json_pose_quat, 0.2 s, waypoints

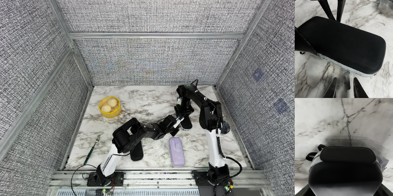R 412 -200 35, -18 -2 -98, 16 -99 -1, 81. L 324 -146 30, 47 -66 -59, -82 -58 0, 25. Camera -123 68 887, 64 0 -77, 0 -100 0
{"right": {"position": [0.412, -0.200, 0.035], "rotation": [0.002, 0.992, 0.083, -0.091], "gripper": 0.081}, "left": {"position": [0.324, -0.146, 0.030], "rotation": [0.209, 0.790, -0.410, 0.404], "gripper": 0.025}}

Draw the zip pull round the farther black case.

{"right": {"position": [0.412, -0.199, 0.025], "rotation": [0.004, 0.992, 0.083, -0.094], "gripper": 0.071}, "left": {"position": [0.322, -0.149, 0.021], "rotation": [0.213, 0.791, -0.413, 0.397], "gripper": 0.006}}
